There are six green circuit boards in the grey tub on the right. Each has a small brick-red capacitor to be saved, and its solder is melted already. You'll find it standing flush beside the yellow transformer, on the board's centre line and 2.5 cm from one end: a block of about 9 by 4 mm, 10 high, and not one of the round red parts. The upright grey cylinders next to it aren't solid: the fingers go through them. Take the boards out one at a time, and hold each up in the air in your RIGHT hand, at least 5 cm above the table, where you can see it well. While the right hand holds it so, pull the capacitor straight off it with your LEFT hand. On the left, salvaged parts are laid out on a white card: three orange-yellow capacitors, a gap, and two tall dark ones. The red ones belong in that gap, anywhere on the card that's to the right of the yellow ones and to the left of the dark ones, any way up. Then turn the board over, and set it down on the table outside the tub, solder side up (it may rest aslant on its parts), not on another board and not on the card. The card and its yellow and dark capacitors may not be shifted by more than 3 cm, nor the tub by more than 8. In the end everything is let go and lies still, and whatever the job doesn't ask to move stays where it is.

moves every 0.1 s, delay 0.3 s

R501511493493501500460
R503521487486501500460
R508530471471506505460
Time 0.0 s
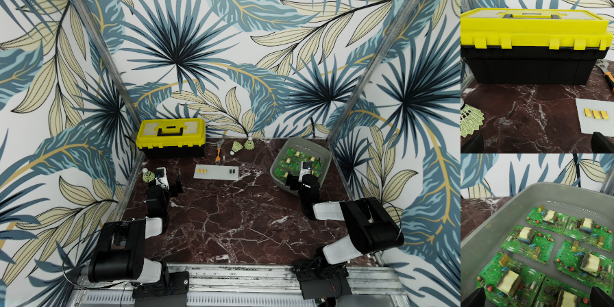C550 R587696381513533594599503485091 L427689373492523597600499508091

R511532458460511510472
R513519458454517517482
R516514457449521521495
R521519462447523522500
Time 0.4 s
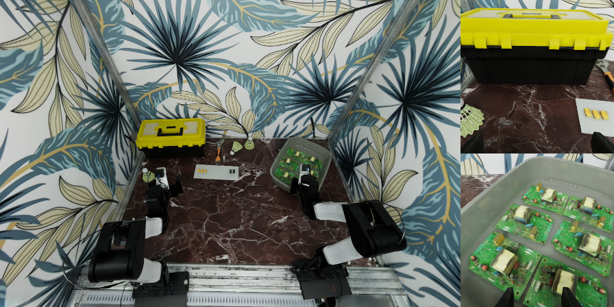C550 R588701376514547587599501483035 L427689373492523597600499508091

R522525464447524521500
R519530474457519516500
R516523484469515512500
R507512486481509507500
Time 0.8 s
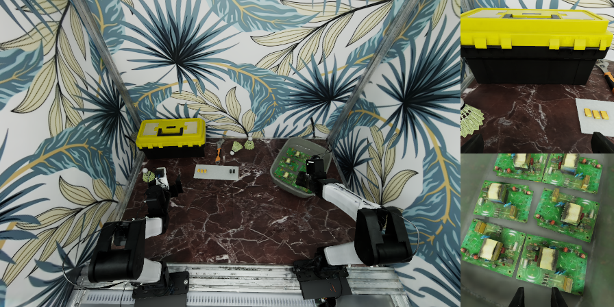C550 R594699373516578560592510462024 L427689373492523597600499508091

R502504490489505504500
R499501490493502503500
R499501492495502502500
R499500495497501501500
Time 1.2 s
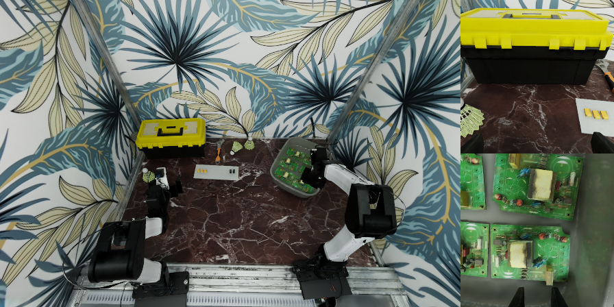C550 R599705371513593534584507447024 L427689373492523597600499508091

R500500496497501501500
R500500497
hold
hold
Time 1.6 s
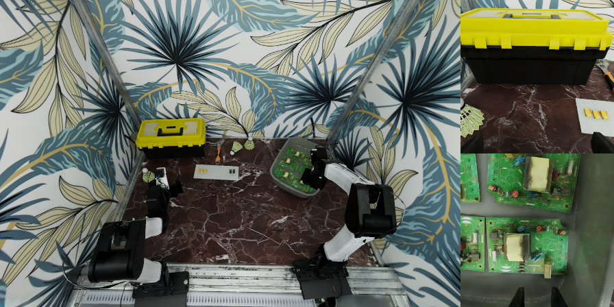C550 R599705370512594530584507446024 L427689373492523597600499508091

hold
hold
hold
hold
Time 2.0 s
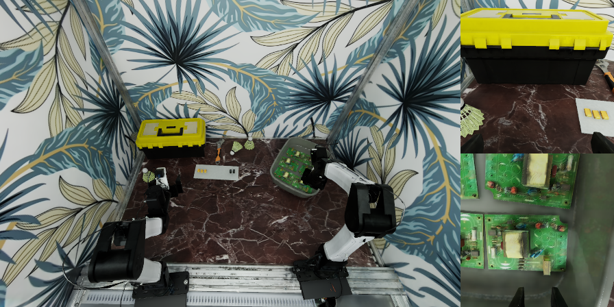C550 R598705369512595529584506445024 L427689373492523597600499508091

hold
R502502501
R504505501499501499500
R506512500496501499500
R507518500495501499500
R506521500493501499500
R504522500493500499500
R502517502495499499500
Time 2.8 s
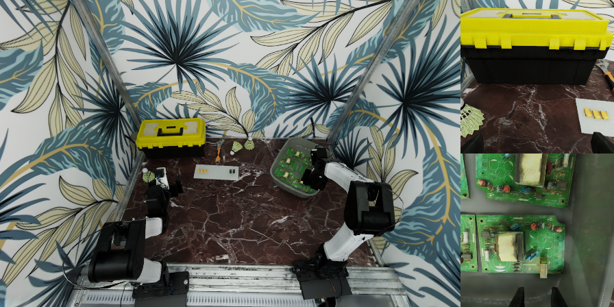C550 R599707368512596525583505444024 L427689373492523597600499508091

R502513501496499499500
R502506501
R502503500
R502501500
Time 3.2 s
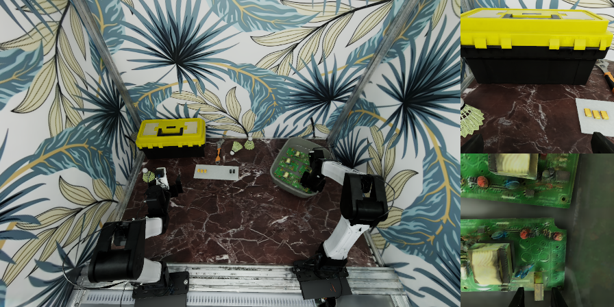C550 R600714368511598518582501443024 L427689373492523597600499508091

hold
R502501500
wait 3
R501501499
hold
hold
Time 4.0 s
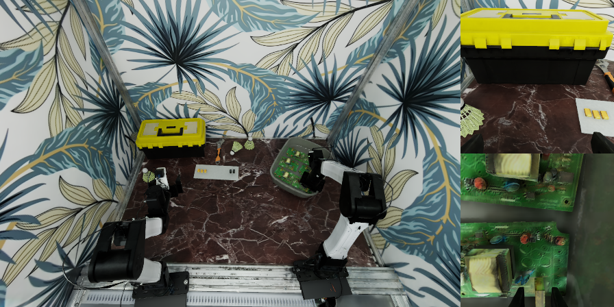C550 R600715369511598517582500443024 L427689373492523597600499508091

R501501499500500500476 L503507497496498493500
R500501499500500500476 L506513495492496486500
R500498499501500500493 L516511492490495477500
R499495500502500500493 L526503492490494471500
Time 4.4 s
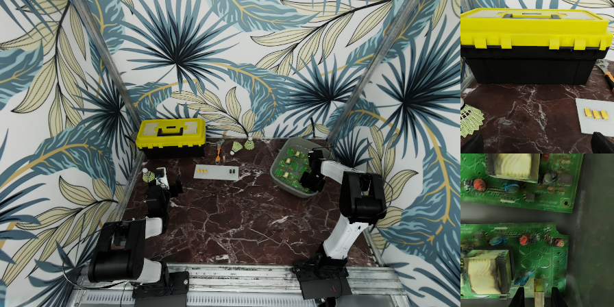C550 R601715369512598517583500444015 L427689373492523597600499508091

R499481500506500500493 L536491493492494465460
R499467499511500500493 L542485495492492460460
R500449503518501499493 L548481496492492454460
R501436507523502498493 L553479495491492450470
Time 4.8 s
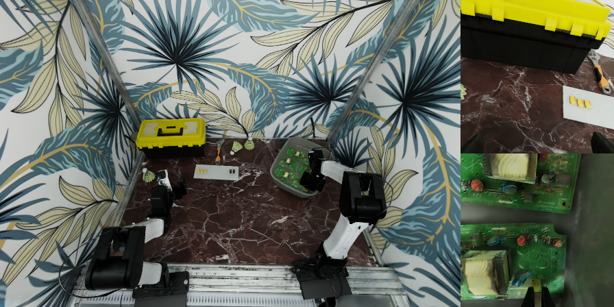C550 R601715369512598517583499444007 L434693371496535594597479511082

R492439512526501496493 L556476495491492448480
R483447514527501495493 L558473496491493446494
R465461514528499493493 L558471497491493447500
R449467516530496492493 L557469498491494447500
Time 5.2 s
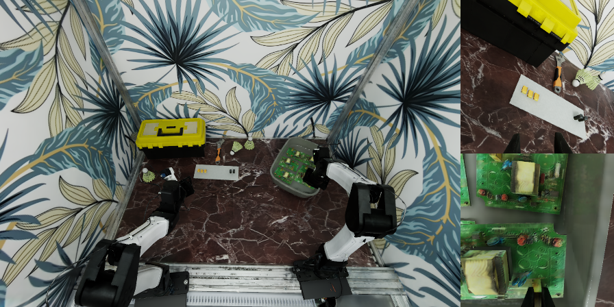C550 R601702369514594532583506444007 L452687369510540591579442517025

R434467517535494491493 L555470498492495450500
R426463519539493491493 L552472498492496453500
R416457520542491492493 L547478499493497460500
R410453520544490493493 L542478501495497465500
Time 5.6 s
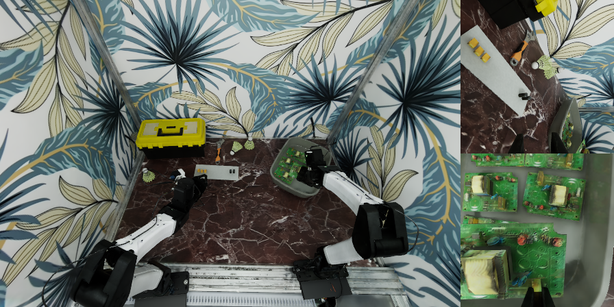C550 R589694370519583553588510453007 L473680367529539587542413526022

R409453517544489495493 L534481506497497474500
R409459513541489495493 L527484510498498481500
R416467509536489495493 L518488517500497488500
R421468506533489496493 L512491520501497493500
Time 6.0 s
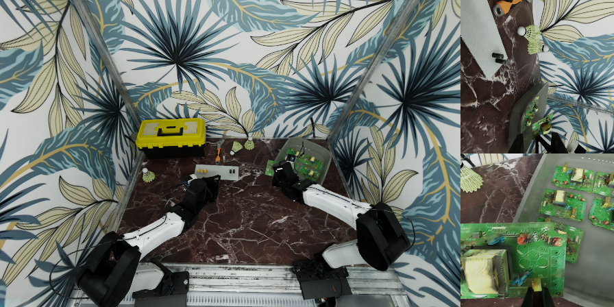C550 R560688373514559579597510476007 L489678364542537583509407536022

R434471505528491498493 L509492521501497496500
R442473504524492500493 L508492521502497497500
R458473505518495504493 L505490518502498498500
R471475504513497506493 L503491514502498498500
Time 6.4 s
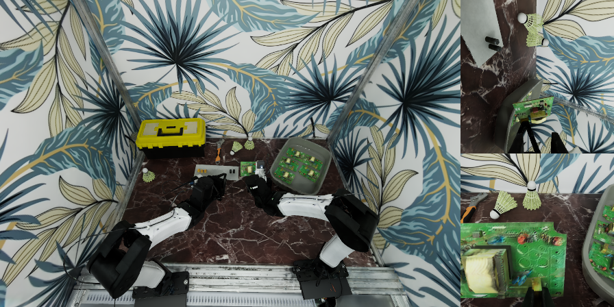C550 R532689374503536593600500497007 L495679367544537582500409541022

R483475503510499507493 L502490510503498498500
R489476502508500508493 L502491507503499498500
R490479501506500508493 L501491506503499498500
R491481501506500508493 L501490506503499498500
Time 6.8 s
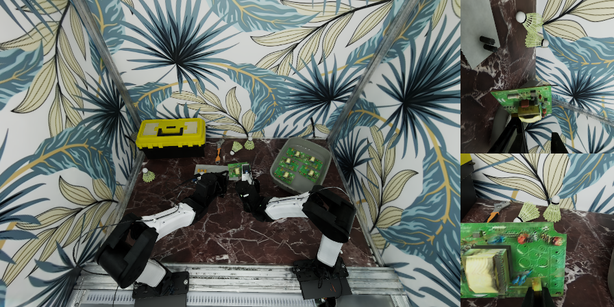C550 R521689375497525597600494504007 L497679370543537582499409541022

R490482500505500508493 L501490506503499498500
R490482500505499507493 L501490506503499498500
R492485500504499506493 L501491506503499498500
R496489501503500505493 L500493504
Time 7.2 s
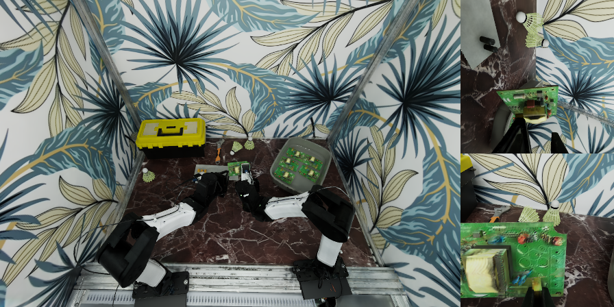C550 R521687376498523597600494503007 L497680371543537582499409542022

R498493501502500503493 L499496503
R499495500 L499499502
R499497500
hold
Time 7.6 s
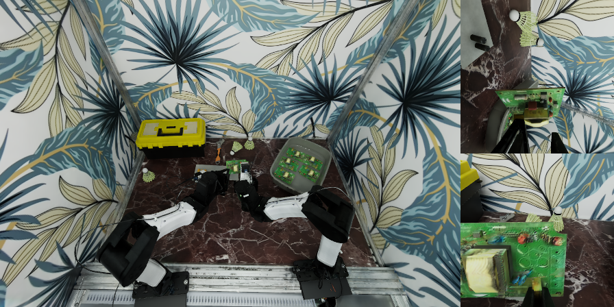C550 R519684376496519598600499504007 L498677372544534583498408539022

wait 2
L502503505498500500500
L505507510
L508511517497499501500
L509515519496499502500
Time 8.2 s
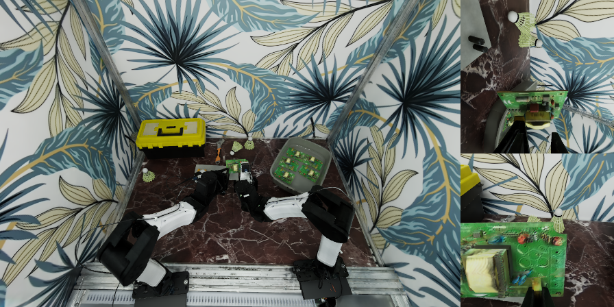C550 R518684376496518598600500504007 L497677373543534584497408539022

L507511515497499501500
L503508510
L500506504
L500504501
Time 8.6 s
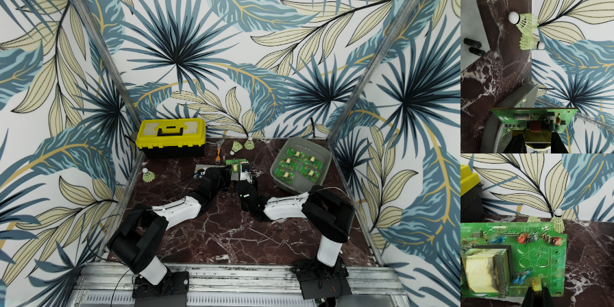C550 R518684376496518598600500504007 L500680378542536583497409541022

L501503500
L501503499
L501503499
L500503499
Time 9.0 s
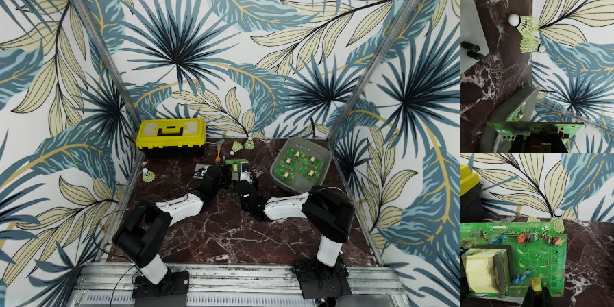C550 R518684376496518598600500504007 L500681380541537583497409541022

L500503499
L501503499
L501503499
L500503499
L500502499
L500501499
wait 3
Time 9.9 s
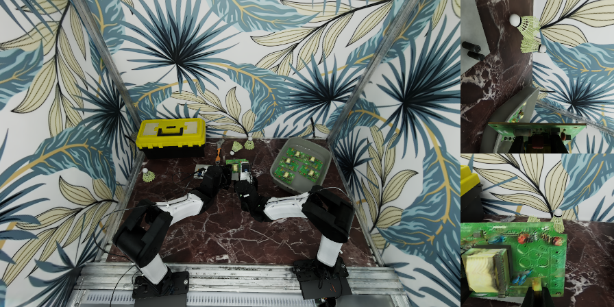C550 R518683376496518598600500504007 L500681380541537583497409542022

L500500499500500500478
L500499499500500500478
L500498496500500500493
L499497493501501500494
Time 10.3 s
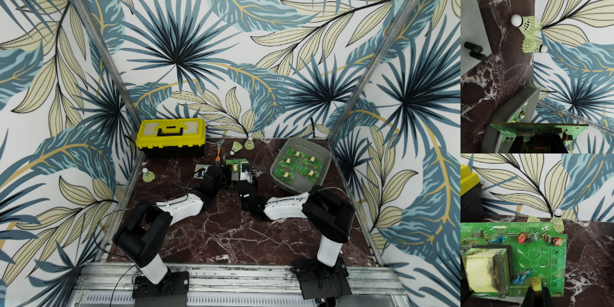C550 R518684376496518598600499504007 L500682380541538583497409542015

L497494487501501500494
L495492480501501499494
L493490475502502499494
R503499501 L493489474502502499494
R503500501 L496491478
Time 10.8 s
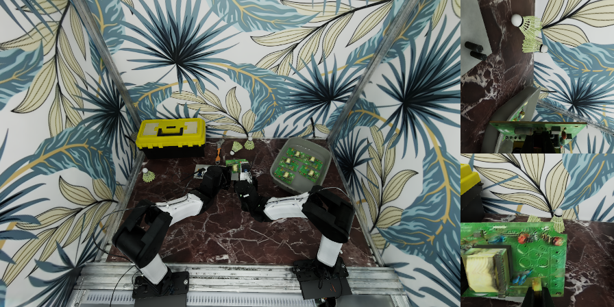C550 R518684376496519598600499505007 L500681379541538583497409542007

R503500501 L499494481
R503500501 L500497487
R503500501 L499500490
R503500501 L498501493
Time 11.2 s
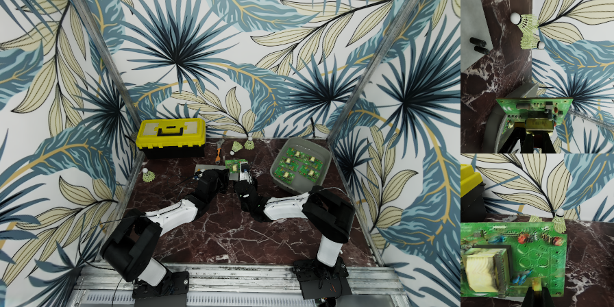C550 R518683376495519598600500505007 L498678374543536583497409541007

R502500501 L498501493
L498500493
L498500493
L499498495
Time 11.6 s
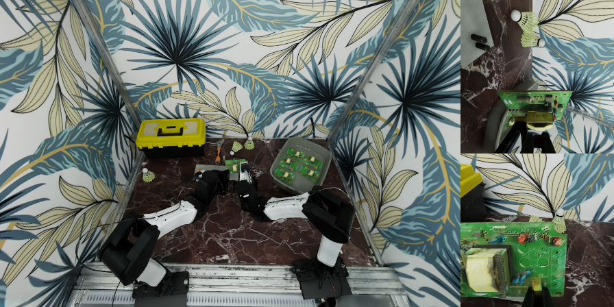C550 R518683376495519598600500505007 L498678372543536583497409541007

L500498498
hold
hold
hold
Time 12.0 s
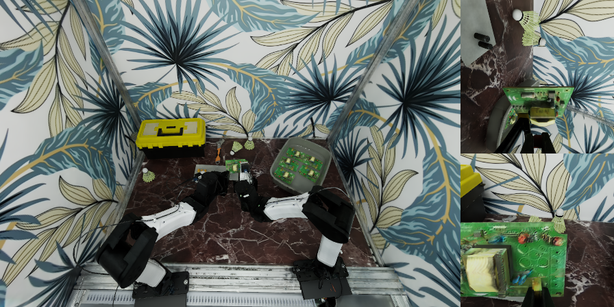C550 R518683376496518598600500505007 L498678371544536583497409541007

hold
hold
hold
R503500500 L498516498497509510494
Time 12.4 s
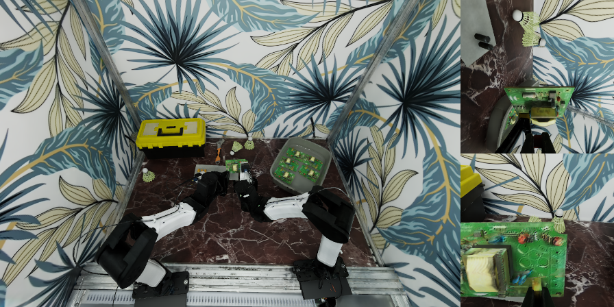C550 R518683376496518598600500504007 L498678371543536583497409541007

R505498500499498499493 L496532496493517520494
R511495500499497499493 L483550505488522533494
R517494500498496499493 L471560517485524542494
R517495499496493501493 L468565532482525547494
R514498498494489502493 L468570537478527550494
R508500497492484506493 L477568542478528549494
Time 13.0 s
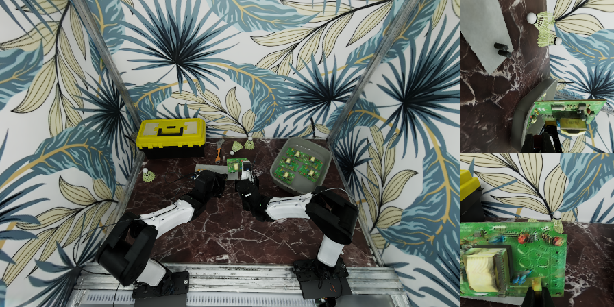C550 R520681376496517598600501504007 L494685372544549576519413545007

R503503496490481510493 L483565544479527547494
R493506495488477515493 L491557542484523537494
R484509493487473519493 L494550541488517530494
R478512490486470521493 L493540525491511520494
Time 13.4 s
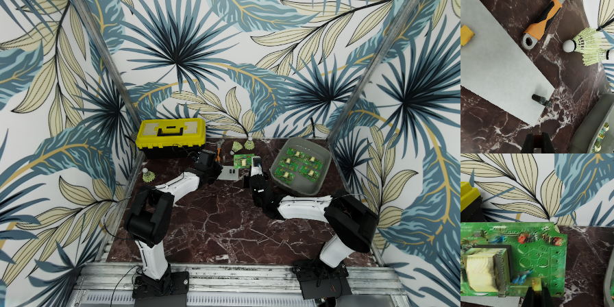C550 R527676377491518598599507508007 L486699388531573561558434549007

R475512488485467523493 L493531513493506513494
R475508488485466525493 L491523499493504508494
R475502487486465528493 L492517498495502506494
R476498487487465529493 L493515498496501504494
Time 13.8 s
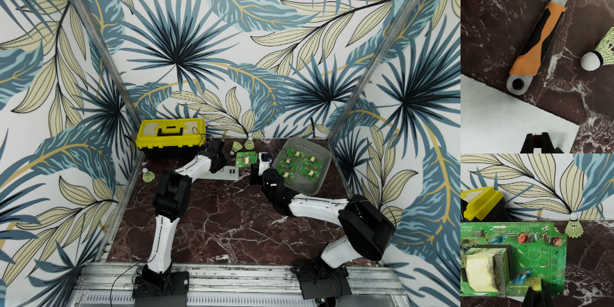C550 R528675379467522592592529526007 L487713405518585550582459539007

R477499487488465529493 L493514499496501503494
R479504487487466527493 L493515498496501503514
R481506488487467525493 L493515498495501503512
R483504489489470523493 L495511490492500501509
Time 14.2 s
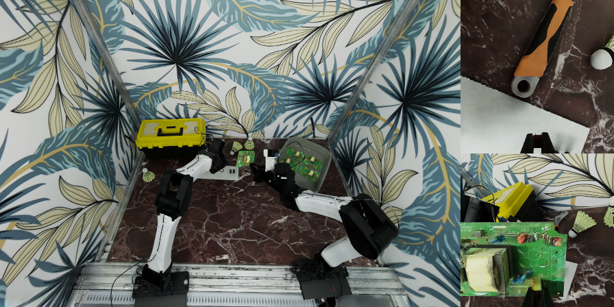C550 R525676381440519578572555542007 L487714405516586548585463538007

R484500491491472522493 L496508483489500499500
R486498494493477518493 L504489473484498490500
R488499495495480515493 L512468466480496480500
R491502496496485510493 L522437466479494468540
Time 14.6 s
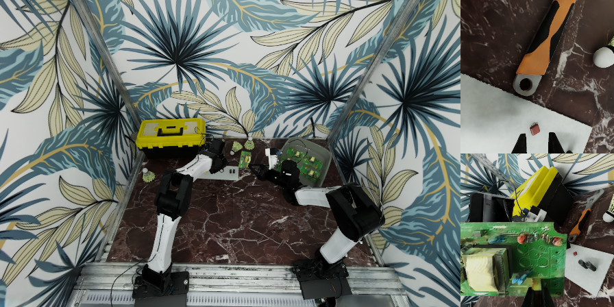C550 R523681382421511560546576546007 L486715404515587547585464539018

R493506497497489506493 L529411470480492459540
R494506496498492503493 L534403474480490451540
R495505496499494502493 L537410474477490447534
R496505497500495501493 L536424473474492448524
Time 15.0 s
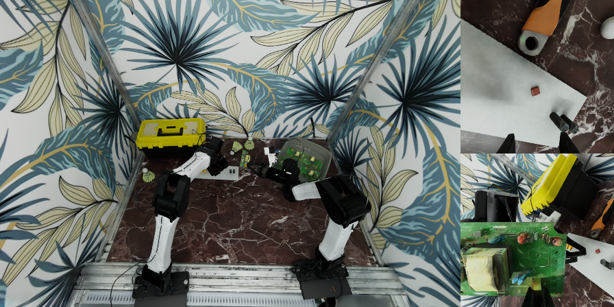C550 R520681383412503548528584546007 L490708396530590532577458548047

R496507497499495500493 L535432475474494449508
R496508497499495500493 L530441475477495455500
R496509498499496500493 L525448475479496460500
R497508498499497499493 L517461479485498471500
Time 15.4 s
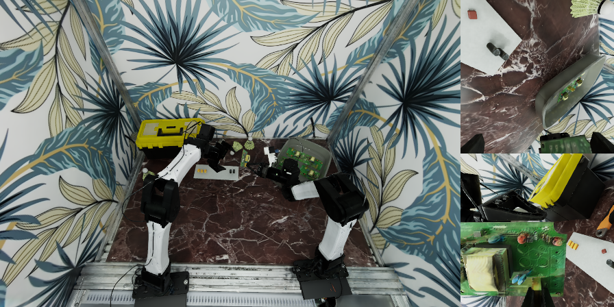C550 R520681383411500546525585547007 L501681390565572524544438564090

R499504498 L511473482489500480500
L506482489494501487500
L504487493496501492500
L502488497498502494500
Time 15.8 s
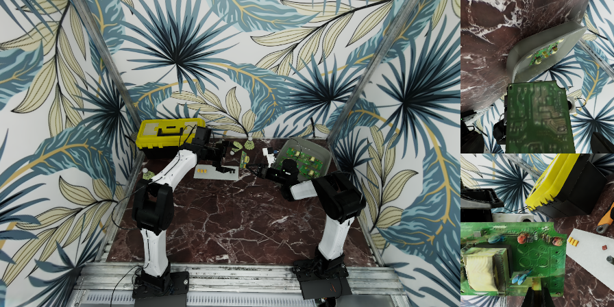C550 R519683382410501543523586546007 L508671383584551518519441579090

L501488497499502495500
L500489497500502496500
L501490497500502496500
L501492497500502497500
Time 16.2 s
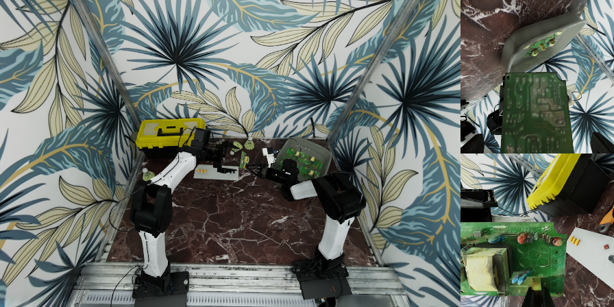C550 R519683382409501542523585547007 L509669381587547516515444581090

L500494498
L500496499
L499498500
hold
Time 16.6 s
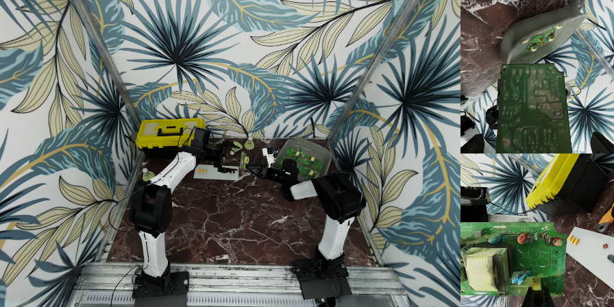C550 R519683382409502542523585546007 L509667380589544515515444581090

hold
L499499501
hold
hold
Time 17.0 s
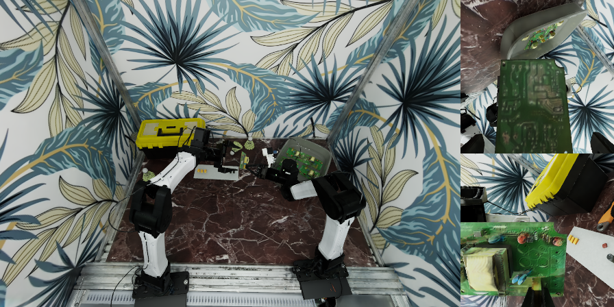C550 R519683382409502542523585546007 L509667380589543514515444581090

hold
L504501501500500499500
L508502501500501498500
L516507501499503498500
L522512502498504498500
L522517502497504498500
L523523503496505499500
L518524501495504499500
R498501499 L514521501496503500500
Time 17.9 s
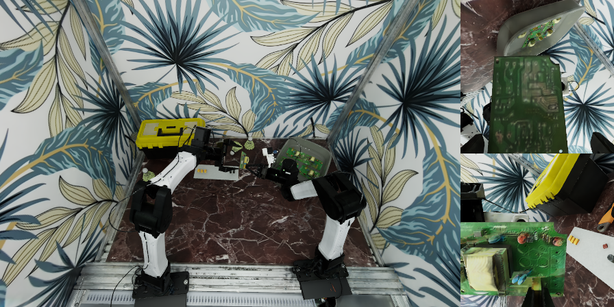C550 R519683382410502543524585547007 L511665381590542514514442580090

R498500499 L508517501497502500500
R498500499 L506516502
R498501499 L506516502
R498501499 L506516502
